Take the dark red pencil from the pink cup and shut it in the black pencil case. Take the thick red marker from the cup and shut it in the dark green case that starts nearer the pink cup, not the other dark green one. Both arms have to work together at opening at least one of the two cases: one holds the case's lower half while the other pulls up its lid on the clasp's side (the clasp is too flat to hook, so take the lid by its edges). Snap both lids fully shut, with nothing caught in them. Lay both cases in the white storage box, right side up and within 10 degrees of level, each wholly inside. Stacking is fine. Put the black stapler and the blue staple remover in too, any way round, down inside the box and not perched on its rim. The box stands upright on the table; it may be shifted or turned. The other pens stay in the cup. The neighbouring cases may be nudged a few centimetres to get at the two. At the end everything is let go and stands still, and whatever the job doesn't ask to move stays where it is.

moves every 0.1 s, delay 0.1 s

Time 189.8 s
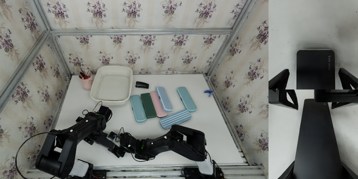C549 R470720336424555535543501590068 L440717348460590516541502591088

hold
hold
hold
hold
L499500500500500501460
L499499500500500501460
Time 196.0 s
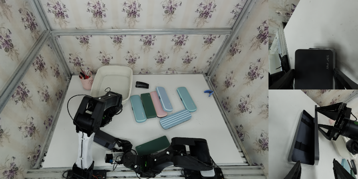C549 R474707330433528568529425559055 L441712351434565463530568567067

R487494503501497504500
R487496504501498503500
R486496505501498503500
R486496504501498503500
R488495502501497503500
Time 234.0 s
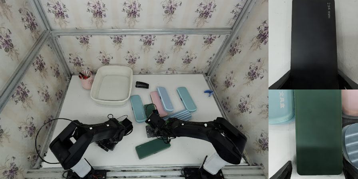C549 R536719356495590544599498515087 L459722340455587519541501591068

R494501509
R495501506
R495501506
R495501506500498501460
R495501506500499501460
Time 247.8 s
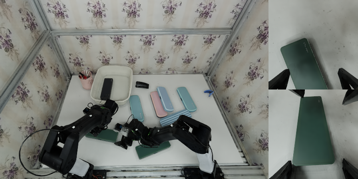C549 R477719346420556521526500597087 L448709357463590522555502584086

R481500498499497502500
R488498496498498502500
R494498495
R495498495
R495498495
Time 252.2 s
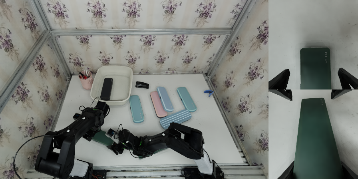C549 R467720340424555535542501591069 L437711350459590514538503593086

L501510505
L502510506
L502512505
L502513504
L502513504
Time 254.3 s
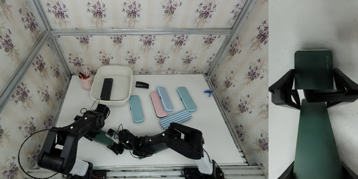C549 R468720339424555535542501591069 L437717352459590515537501593068

hold
L501498500495500502490
L501496500490500504490
L501494501483500507490
R500501499503499499490 L500492498479499508490
R499501497506498497490 L498491494476497510490
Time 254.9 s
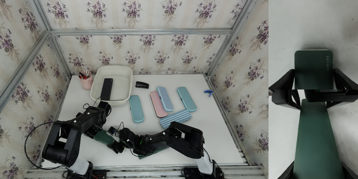C549 R468720341423555534545508589069 L438717354457590508539510592068

R498502494508496496490 L496490489474497512490
R498503491510494494490 L495489486472497513490
R498504490511493493490 L495489485471496514490
R498504490508494495490 L495490487472497514490
R497503491505495497490 L496490488473498514490
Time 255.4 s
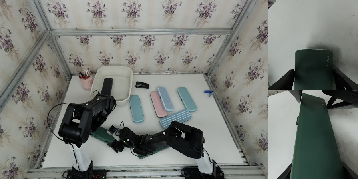C549 R468719342425554537546505588070 L439714356447583482536541584068

R497502492503496498490 L496492490475498513490
R497502493501496499490 L496492491478498512490
R498502494500497499490 L496494491485499509490
R498501495500497500490 L497496492491499506490
R498501496500497500514 L497497493495500504490
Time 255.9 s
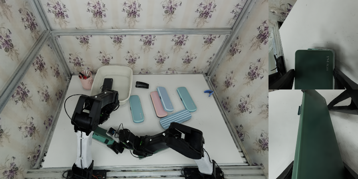C549 R468720341425555537545501589072 L439712356438569463529564571068

R498501498500498500514 L497498495496500503490
R507495495500497501512 L497498495497500503490
R517488498498501504500 L498498497498500503490
R522480495507501503494 L499498498
R520472494516502502494
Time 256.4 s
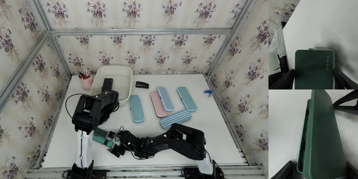C549 R470720337424555534537495593083 L438712354437566460527568569068

R510465495532502499485
R504460499544504498488
R504460507550506496484
R508464513551509495490
R510469520541511497491
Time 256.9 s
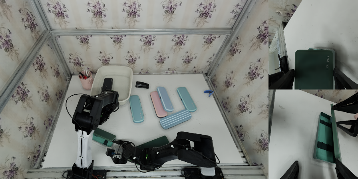C549 R471710325422542545522452585061 L438712354436566460526568569068

R510474522531512500500
R510484524518513502500
R511493522509512503500
R510500520502511503500
R510504518499510503500
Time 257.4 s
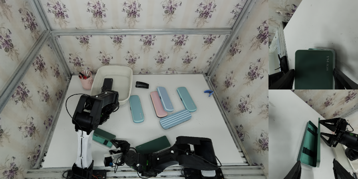C549 R471701326423526558521424562055 L438712354436566460526568569068

R509506517497510503500
R509506517496510504500
R508506515496508504500
R506505510496506503500
R504502507497504503500
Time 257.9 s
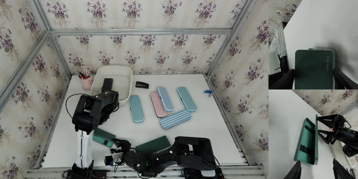C549 R472702328426525562524424560055 L438712354436566460526568569068

R501500505498502502500
R500500502
hold
hold
hold
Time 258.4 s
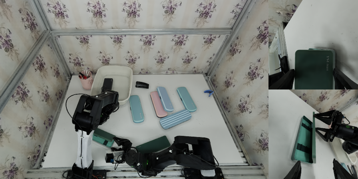C549 R473702329427524564528426561055 L437712354436565460526568569068

R496503504
R492506510
R488507513
R485503512
R484497507500497502500
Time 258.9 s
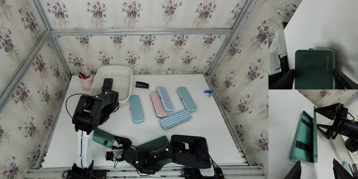C549 R473706333430527566528425560055 L437712354436565460526568569068

R486494503501497502500
R487494502501497502500
R488496502501497502500
R488497504501497501500
R488496505501497501500
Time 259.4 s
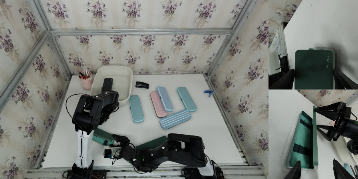C549 R471707336429526565529426561055 L437712354436565460526568569068

R487495504501497501500
R489495502502497501500
R491495499502497501500
R493495498502497500500
R493494498501497501500
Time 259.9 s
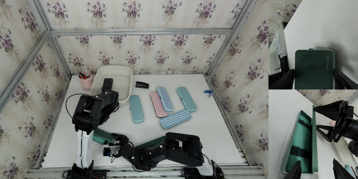C549 R469708338429526566529426561055 L437712354436565460526568569068

R493494498501497501500
R493494498501497501500
R494494498
R495495499
R498498500
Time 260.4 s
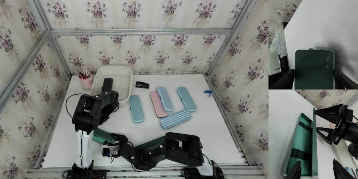C549 R468707337428525564529426561055 L437712354436565460526568569068

hold
hold
hold
hold
R500500500500500500460
R500500500500500500460
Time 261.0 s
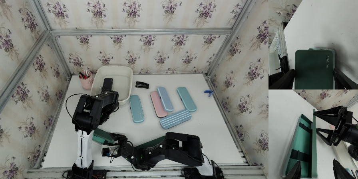C549 R467707337427525564528426561045 L437712354436565460526568569068

R500500500500500500465
R500499500500500500485
R501497502500502501493
R501498502500502501493
R501498502499502501493
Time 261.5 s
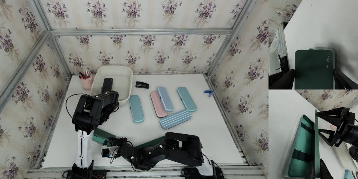C549 R467707337426526563526425561008 L437712354436565460526568568068

R501498502
R501498502 L500500501500500500517
R501498502 L500500501500500500517
R501498501 L500500501500500499516
hold
L507493505506500499500
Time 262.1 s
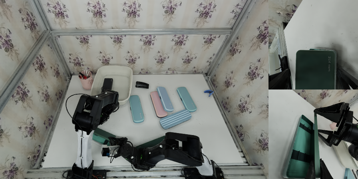C549 R467707337427525564529426561008 L437712354436565460526568568083

L514487508512500499500
L512472522522506500495
L507459534529512502495
L492449550534522504489
L479445562535529507491
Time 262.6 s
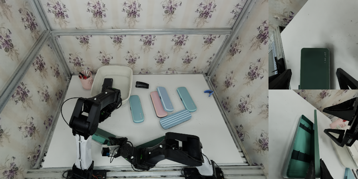C549 R467707338428525564529427561008 L440703359434572478533554577078

R501496501497498501494 L472449573535535509487
R501493502492498503494 L469455578534537512491
R503489505483498508493 L469464588534539513487
R504486507475498512493 L474467599536540514491
R504487508470497514493 L478470611539542513486
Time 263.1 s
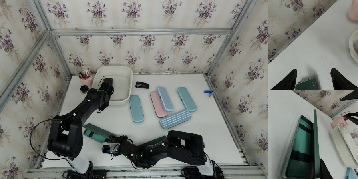C549 R468705339427528562531432567008 L430687379432566532561527574057

R504490507467497515494 L479470621544545513490
R504497505466496515494 L478466630549550513486
R503500503465495515494 L477462638554555514491
R503502502465494516494 L478468637552553515491
R503501501465494516494 L479472631551551516500
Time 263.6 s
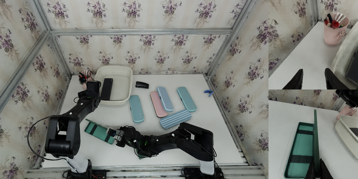C549 R471701347422536552541466585008 L422688405445551566581514557036

R502501498469494515494 L485474612545542515500
R501501495474494512494 L492470593540534514500
R499500491482495509494 L502460562534525512500
R499500489489495506494 L512453533526517509500
R499500490493496504493 L513451517522511506500
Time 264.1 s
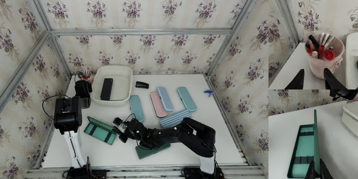C549 R472702350417538540543498590008 L413695435468529590595508531033

R500499491496497503493 L510459513518508504500
R500500493497497502493 L508467509515506503500
R500500493497497502493 L507471508513505503500
R500499495498498502493 L505474507512504502500
R500497497 L503479505510502502500
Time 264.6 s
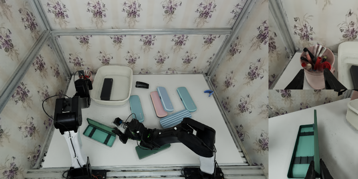C549 R472703348415539536541503591008 L415689437473519595596508525033

R500496499 L501485503508501501500
R499495500 L500492502505500501500
R499496500 L499497501
R499497501
L499504500
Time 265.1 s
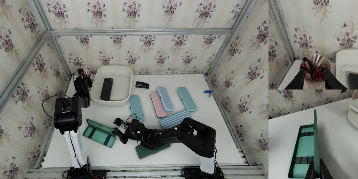C549 R472702348414538535540505592008 L416683439475510596597508524033

L499505500
L499504500
L499503500
hold
hold
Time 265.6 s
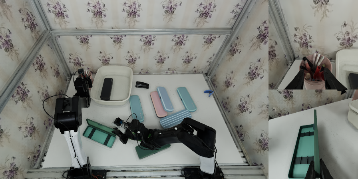C549 R472702348414538535540505592008 L416684439475510596597508524033

hold
L501502502499494499500
L503502505500489498500
L505503508500485498500
L505506508500482497500
L501508506499479496500
L497508504499477495500
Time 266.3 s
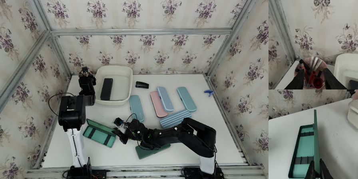C549 R472702348414538535540505592008 L420683443464508593593508535033

L495508502499479495500
L495509500499481496500
L493511497499486497500
L493512496498490497500
L495512496498494497500
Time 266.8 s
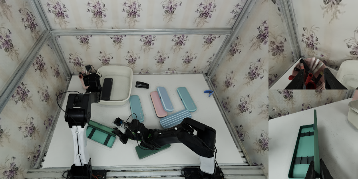C549 R472702348414538535540505592008 L420684445447508584585505553033

L496511497499496498500
L498513498
L499515498
L500514498
L500512498
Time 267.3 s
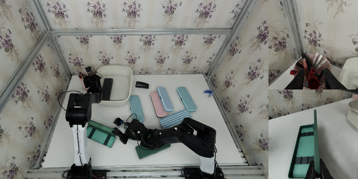C549 R472702348414538535540505592008 L419688445444510582583506556033

L501511498
L501512497
L501512497
L501510497
L501508497
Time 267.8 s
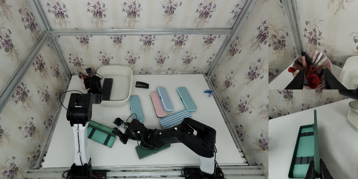C549 R472702348414538535540505592008 L419690445444510582583506556033

L501507496
L501507496
L501507496
L501507497
L500506497
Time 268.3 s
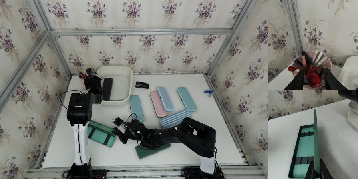C549 R472702348414537535540505592008 L419691445443509582582505556033

L500504498
L499502499
L500502500
L500502500
L500502500
L500502500
L500502500
L500502500
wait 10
L500502500499500500467
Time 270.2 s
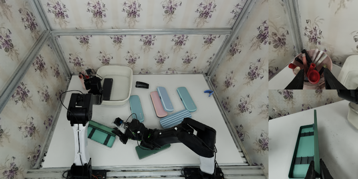C549 R472702348414537535540505592008 L419692444443510582582504557033

L500501500499500500467
L499501500499500500487
L499502500499501500490
L500501500499501500490
L501501500499501500490
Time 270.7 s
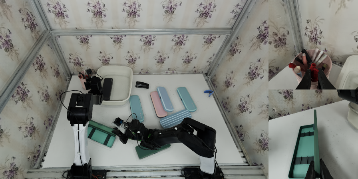C549 R472702348414537535540505592008 L419692444443510581582504557011

L501501501
L501501501
L501501501
L502501501
L502501501
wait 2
L501493500500501500490
L502485499502501500490
L503476497503501500490
L503468495504501500490
L502461492505500500490
L501453490507499500490
L502445490510498500490
